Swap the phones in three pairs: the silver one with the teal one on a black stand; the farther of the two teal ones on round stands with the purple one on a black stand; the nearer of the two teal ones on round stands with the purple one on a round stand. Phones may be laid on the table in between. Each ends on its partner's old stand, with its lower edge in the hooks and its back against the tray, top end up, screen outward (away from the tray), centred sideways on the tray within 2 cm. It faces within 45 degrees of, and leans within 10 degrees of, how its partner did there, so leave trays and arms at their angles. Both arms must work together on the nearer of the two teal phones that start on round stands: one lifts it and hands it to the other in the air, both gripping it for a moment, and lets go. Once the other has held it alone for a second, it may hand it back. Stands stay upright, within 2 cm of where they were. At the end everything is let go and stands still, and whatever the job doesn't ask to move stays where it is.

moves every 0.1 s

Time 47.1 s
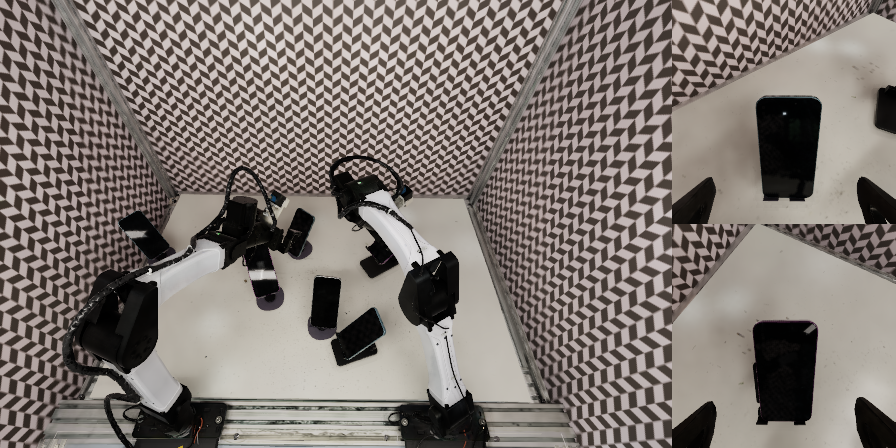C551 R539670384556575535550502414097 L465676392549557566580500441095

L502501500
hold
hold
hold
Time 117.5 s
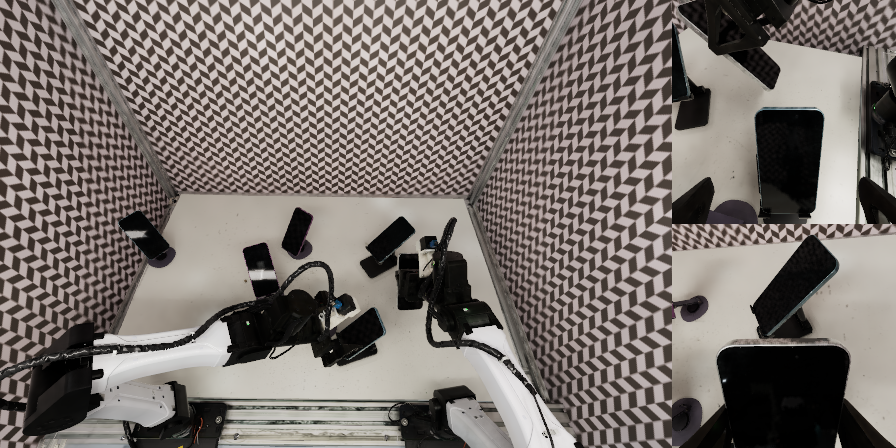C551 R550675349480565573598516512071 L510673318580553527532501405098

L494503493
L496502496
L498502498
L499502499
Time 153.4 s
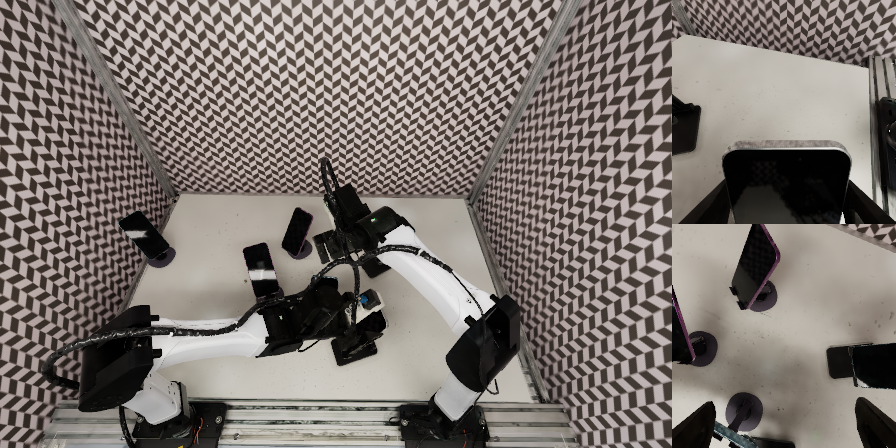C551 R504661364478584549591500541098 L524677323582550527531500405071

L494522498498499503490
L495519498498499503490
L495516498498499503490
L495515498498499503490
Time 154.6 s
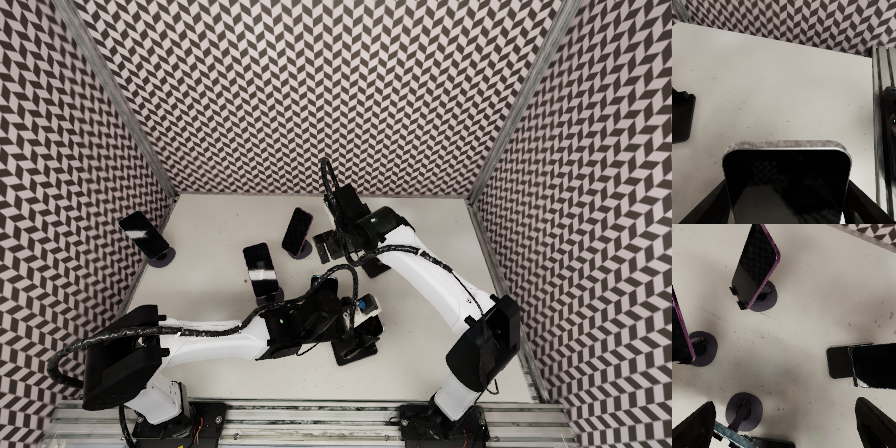C551 R504661364478584549591500541098 L522682322581553526531499405071

L500500500500500500528
L500500500501500500528
L500500500500500501519
L498503499
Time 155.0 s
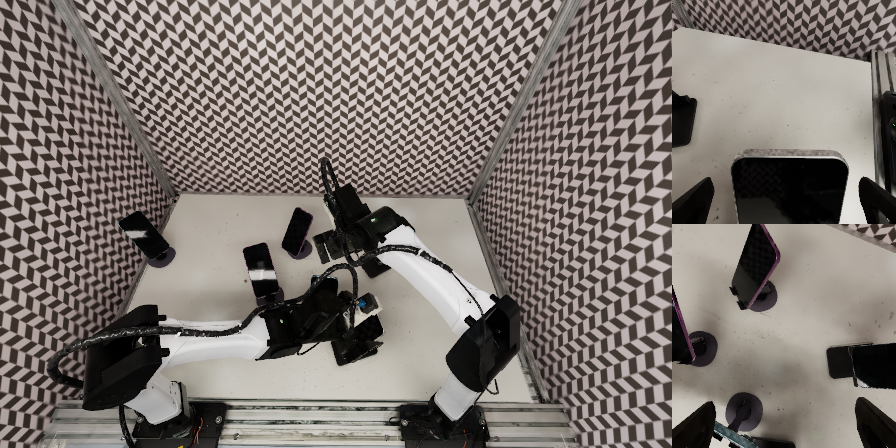C551 R504661364478584549591500541098 L523681322582551527532500405098

L497504500
L498504500
L494502498
L490498496
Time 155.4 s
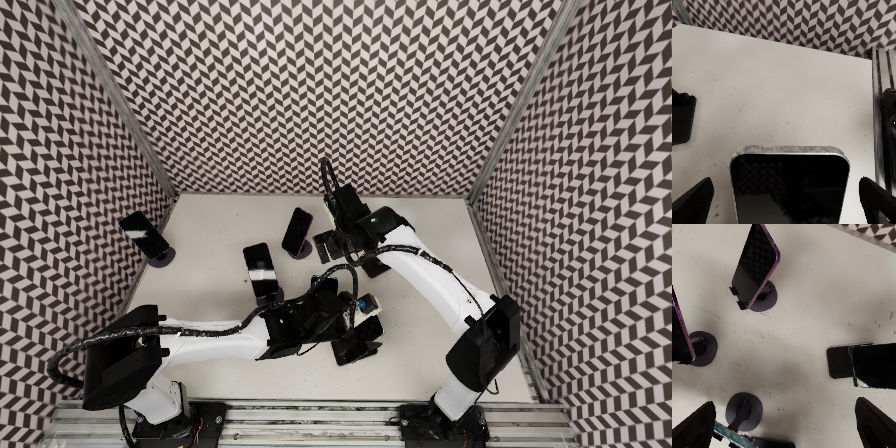C551 R504661364478584549591500541098 L522682322581552527532499405098

L484492494
L477485492
L469478489
L463476488
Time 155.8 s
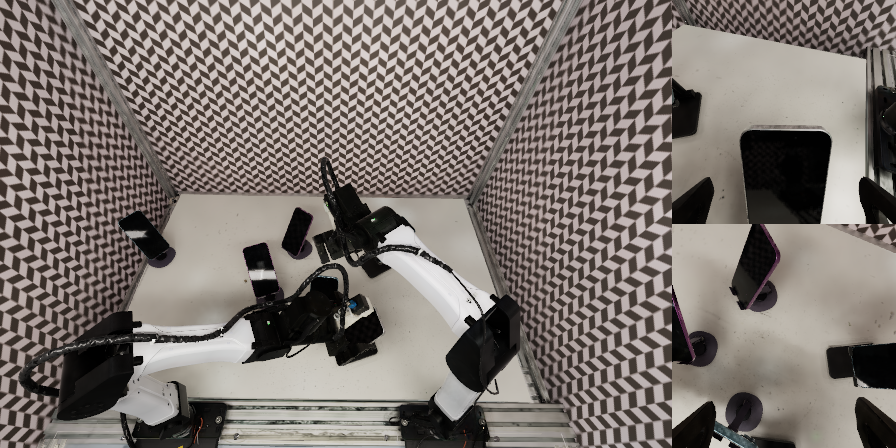C551 R504661364478584549591500541098 L516677320581552527532499405098

L465481489
L470488491
L481499494499501503500
L488507496499501504500
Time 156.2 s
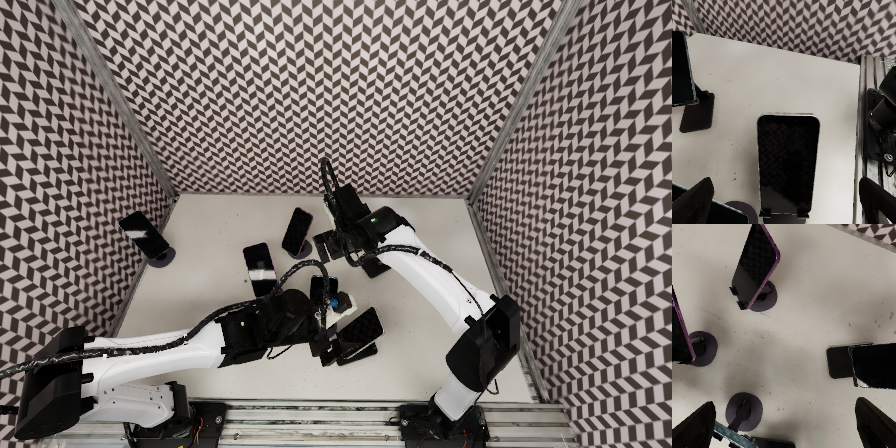C551 R504661364478584549591500541098 L509670318582550528533500406098

L493509497499501504500
L495506497499502503500
L496504498
L496503498
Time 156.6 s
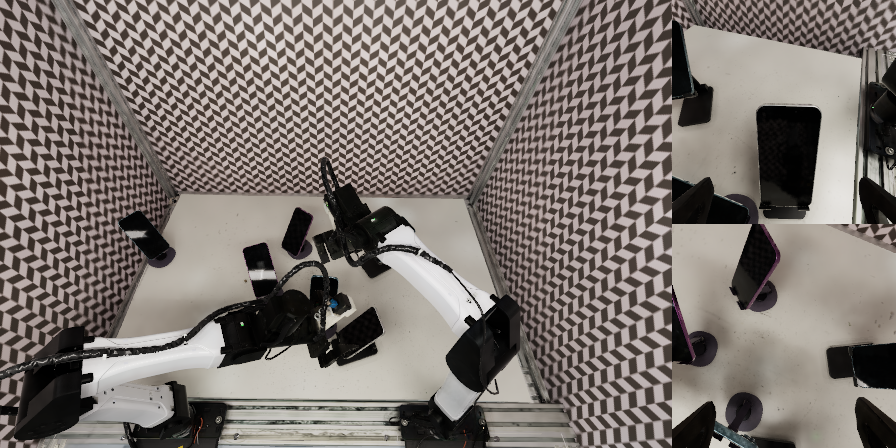C551 R504661364478584549591500541098 L508672318580553528533500406098

L497501498
L498500497
L499499498
L500498499
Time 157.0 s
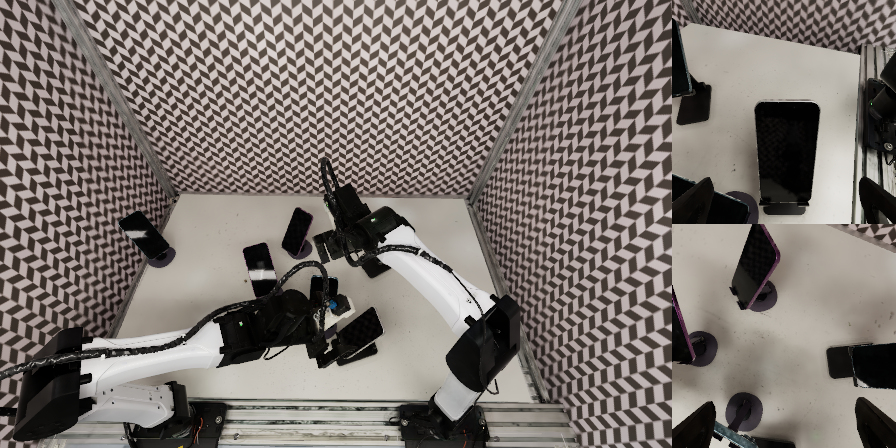C551 R504661364478584549591500541098 L507672317580553526531500405098

hold
hold
hold
hold
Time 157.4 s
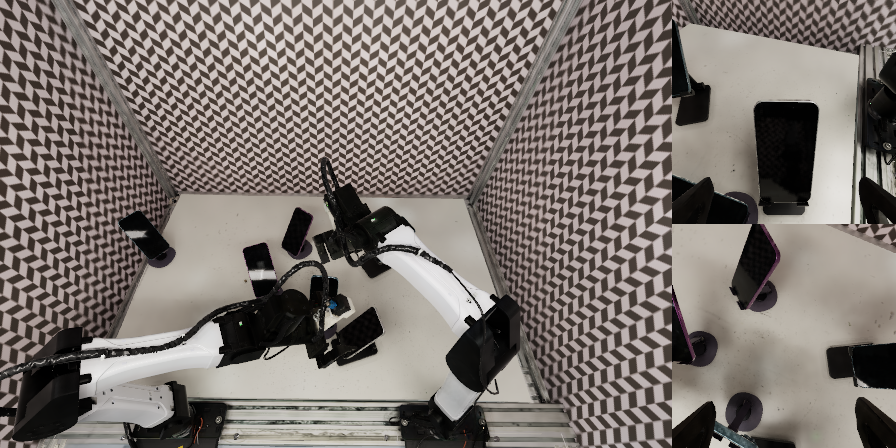C551 R504661364478584549591500541098 L507672317580553526531500405098

hold
hold
hold
hold
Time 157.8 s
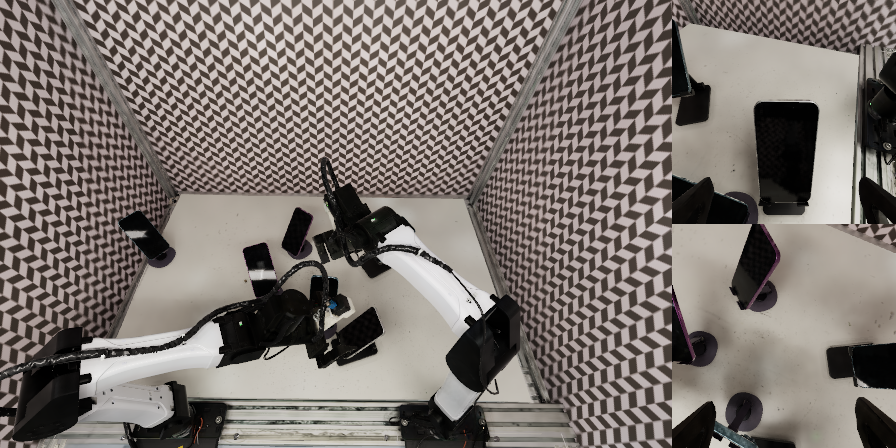C551 R504661364478584549591500541098 L507672317580553526531500405098

hold
hold
hold
hold
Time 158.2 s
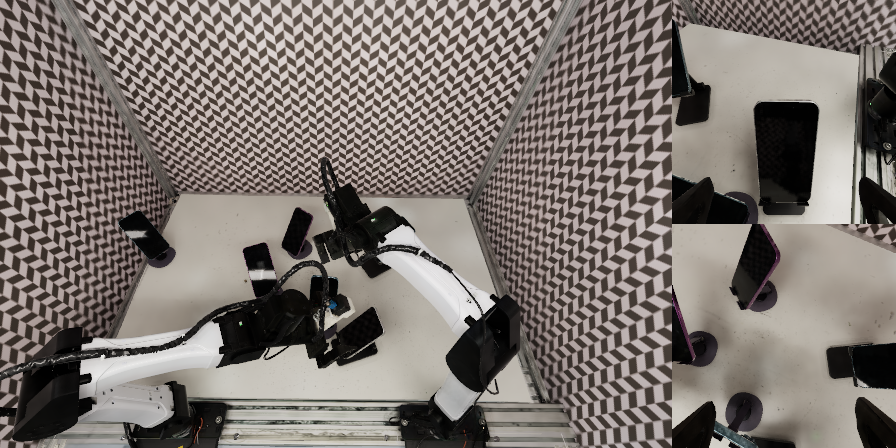C551 R504661364478584549591500541098 L507672317580553526531500405098

done
